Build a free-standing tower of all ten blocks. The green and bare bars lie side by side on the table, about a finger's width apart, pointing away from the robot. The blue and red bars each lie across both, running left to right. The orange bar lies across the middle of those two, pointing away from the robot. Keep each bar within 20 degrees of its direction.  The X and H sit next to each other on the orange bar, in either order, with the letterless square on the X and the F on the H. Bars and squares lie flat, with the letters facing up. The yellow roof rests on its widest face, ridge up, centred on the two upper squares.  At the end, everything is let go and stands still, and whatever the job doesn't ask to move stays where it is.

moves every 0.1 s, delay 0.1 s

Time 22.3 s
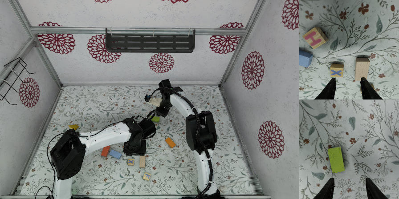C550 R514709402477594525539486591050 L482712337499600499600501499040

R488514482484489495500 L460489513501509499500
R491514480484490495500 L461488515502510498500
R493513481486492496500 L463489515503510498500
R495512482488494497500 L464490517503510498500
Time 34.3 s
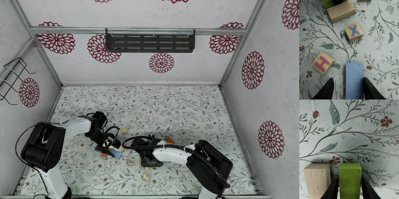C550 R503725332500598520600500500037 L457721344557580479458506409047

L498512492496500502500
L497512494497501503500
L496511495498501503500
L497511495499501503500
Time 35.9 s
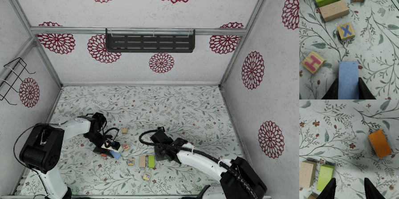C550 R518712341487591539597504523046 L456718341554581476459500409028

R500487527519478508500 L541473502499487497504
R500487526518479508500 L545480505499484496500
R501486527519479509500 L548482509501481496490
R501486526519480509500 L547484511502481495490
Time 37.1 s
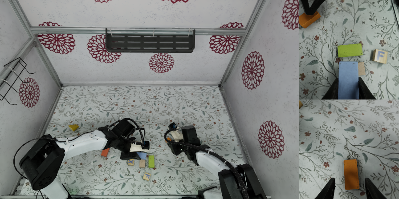C550 R530715357461574555583502556048 L489712335557582495491500400028

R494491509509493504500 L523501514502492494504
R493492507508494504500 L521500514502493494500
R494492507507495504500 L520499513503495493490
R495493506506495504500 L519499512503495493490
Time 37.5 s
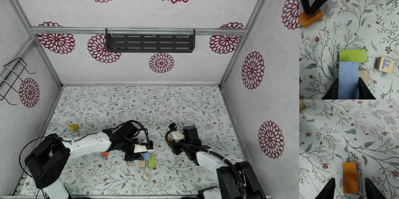C550 R530716358458572556581501559048 L493714336556583498497499400028

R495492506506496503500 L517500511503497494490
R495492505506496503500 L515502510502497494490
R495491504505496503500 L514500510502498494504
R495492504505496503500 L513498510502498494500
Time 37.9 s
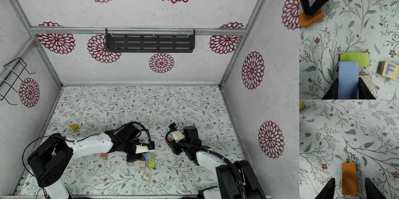C550 R530716358458571556580501559048 L494716336556583500500500400028

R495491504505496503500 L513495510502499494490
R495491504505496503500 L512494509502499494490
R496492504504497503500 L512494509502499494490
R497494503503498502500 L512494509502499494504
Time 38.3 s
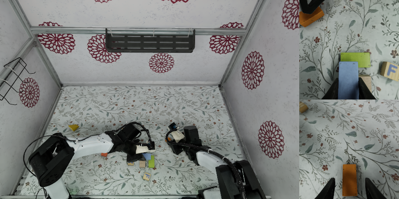C550 R530715359456570557579501561048 L495717336556583500500500400028

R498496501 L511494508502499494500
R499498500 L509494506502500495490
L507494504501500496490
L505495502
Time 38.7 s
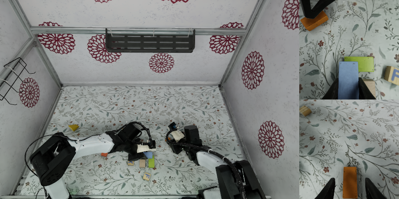C550 R529714359454568557578501562048 L497717338559581502502502400028

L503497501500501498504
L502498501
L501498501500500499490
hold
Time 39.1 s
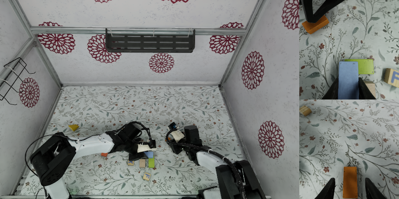C550 R529714359454568557578501562048 L498716338561580502501501400028

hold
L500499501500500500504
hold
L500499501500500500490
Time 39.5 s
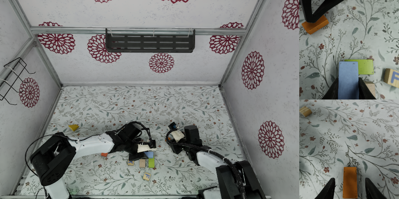C550 R529714359454567557578500562048 L498716338561579502501501400028

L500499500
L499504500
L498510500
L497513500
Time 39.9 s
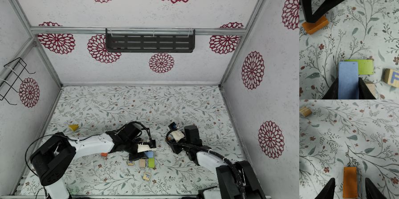C550 R529714359454567557578500562048 L498716338561579502501501400029

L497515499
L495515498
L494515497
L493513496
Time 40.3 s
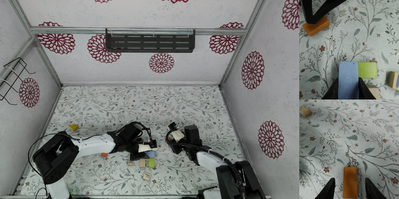C550 R529714359454567557578500562048 L499718339562578502501502400028

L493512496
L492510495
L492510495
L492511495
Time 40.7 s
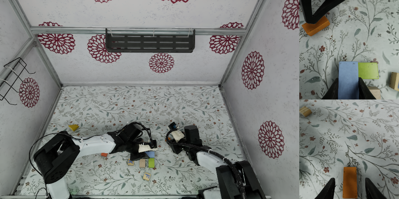C550 R529714359454567558578500562048 L499718339562578503501503400028

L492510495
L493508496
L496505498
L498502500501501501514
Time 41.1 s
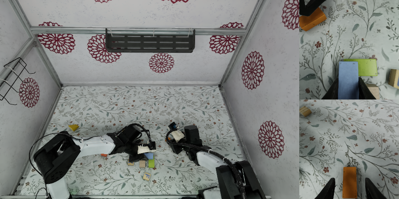C550 R529714359454568558578500562048 L497720338561579501501501400028

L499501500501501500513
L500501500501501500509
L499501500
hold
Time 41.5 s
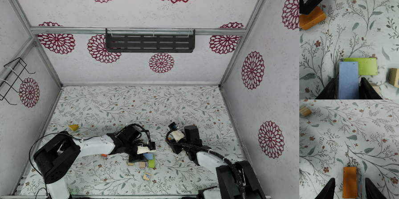C550 R529714359454568558578500562048 L497721338561579502501502400040

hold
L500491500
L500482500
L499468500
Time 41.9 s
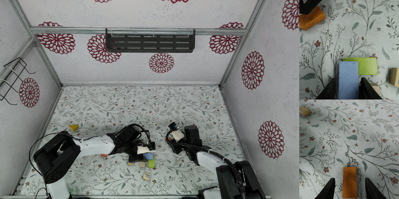C550 R529714359454568558578500562048 L497721338561579501500502400040

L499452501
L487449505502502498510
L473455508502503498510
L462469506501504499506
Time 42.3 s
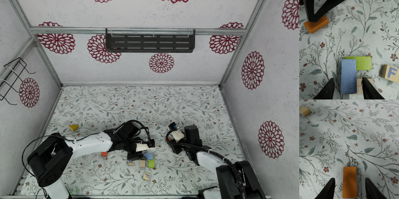C550 R529714359454568558578500562048 L495713339561580501500502400047

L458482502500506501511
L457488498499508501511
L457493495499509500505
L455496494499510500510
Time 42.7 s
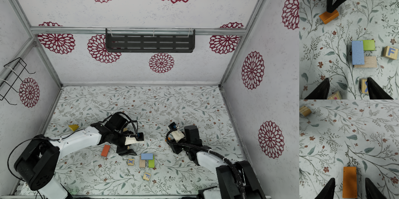C550 R529714359454568557578500562048 L482708344561580501498503400060

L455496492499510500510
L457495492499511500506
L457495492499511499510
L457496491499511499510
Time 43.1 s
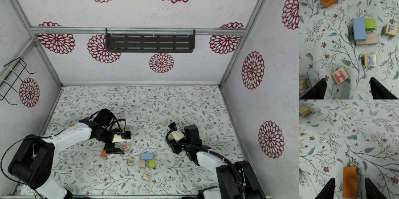C550 R529714359454568557578500562048 L467709347560580498493503400072

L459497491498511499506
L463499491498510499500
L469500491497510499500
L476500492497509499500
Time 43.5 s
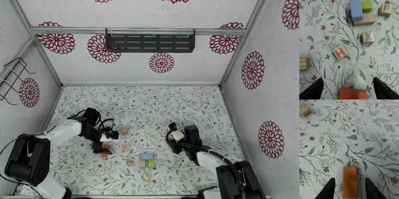C550 R529714359454568557578500562048 L453711348559580496488504401080

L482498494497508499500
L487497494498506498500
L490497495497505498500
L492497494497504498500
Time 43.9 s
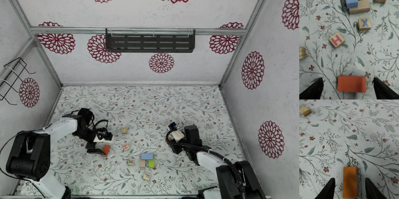C550 R529714359454568557578500562048 L446713348559581493482504402080

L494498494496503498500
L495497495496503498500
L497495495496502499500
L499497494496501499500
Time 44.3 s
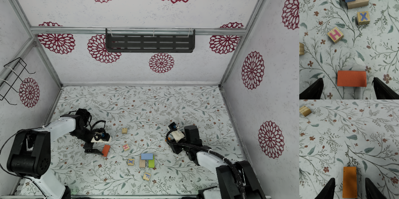C550 R529714359454568557578500562048 L443715348559581492480505402080

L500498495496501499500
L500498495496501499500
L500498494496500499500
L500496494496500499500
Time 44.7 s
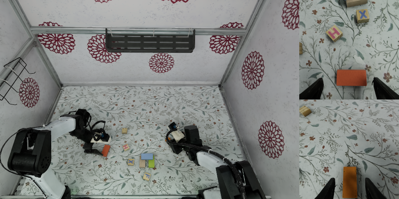C550 R529714359454568557578500562048 L442715348559581491479505402080

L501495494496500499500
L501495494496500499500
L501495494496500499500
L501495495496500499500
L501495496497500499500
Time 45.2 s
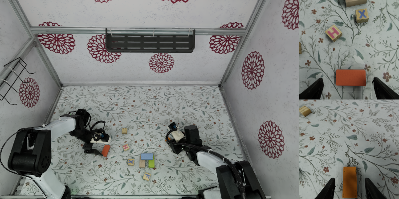C550 R529714359454568557578500562048 L442715348559580490479504402080

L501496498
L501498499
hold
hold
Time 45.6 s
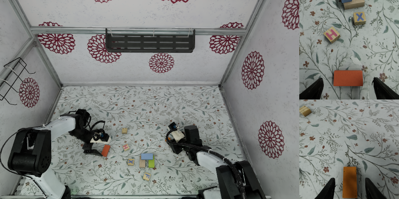C550 R529714359454568557578500562048 L442715347559580488479502402080

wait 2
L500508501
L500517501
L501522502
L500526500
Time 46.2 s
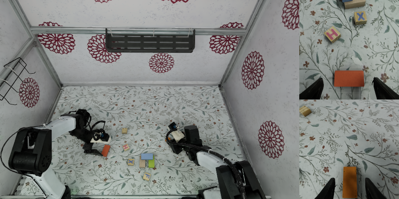C550 R529714359454568557578500562048 L442716348559580489479502402080

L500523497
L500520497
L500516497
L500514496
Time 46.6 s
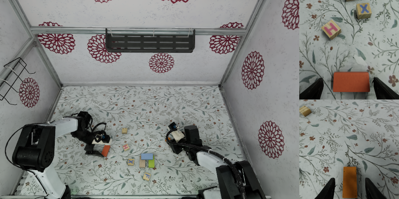C550 R529714359454568557578500562048 L443721348559580489479502402080

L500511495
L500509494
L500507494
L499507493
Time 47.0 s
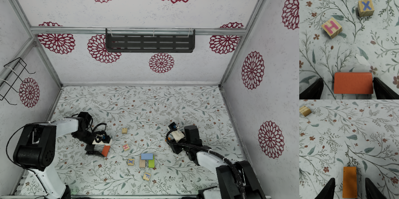C550 R529714359454568557578500562048 L443722349560580490479504402080

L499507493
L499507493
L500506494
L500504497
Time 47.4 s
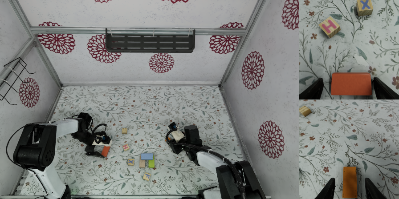C550 R529714359454568557578500562048 L443723348560580489479503402080

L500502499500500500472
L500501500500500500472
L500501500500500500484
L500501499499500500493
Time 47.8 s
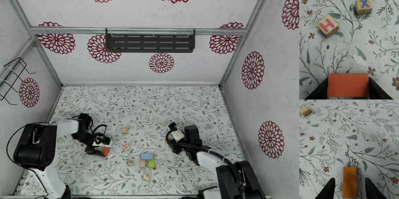C550 R529714359454568557578500562048 L443724347560580489479502402060

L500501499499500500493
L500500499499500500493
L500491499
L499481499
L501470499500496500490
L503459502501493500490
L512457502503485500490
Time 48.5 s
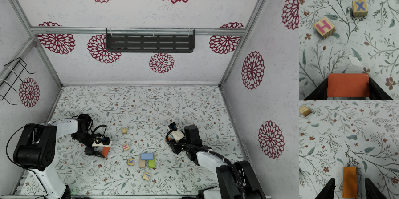C550 R529714359454568557578500562048 L442722346560579487480499402060

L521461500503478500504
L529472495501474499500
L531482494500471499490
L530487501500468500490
